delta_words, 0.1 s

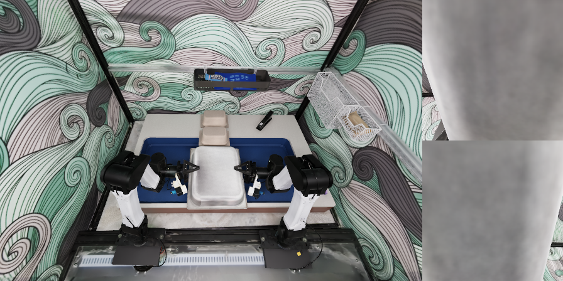R 134 733 408, -100 4 6, -4 -100 0, 64. L -54 726 403, 100 4 3, -4 100 0, 61. Camera 857, 2 77 63, 100 -2 0

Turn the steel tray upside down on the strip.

R right 1 down 8 near 9 tipnear 1 ccw 3 tipleft 1 close 44 L left 1 down 15 near 6 tipnear 1 cw 1 close 43
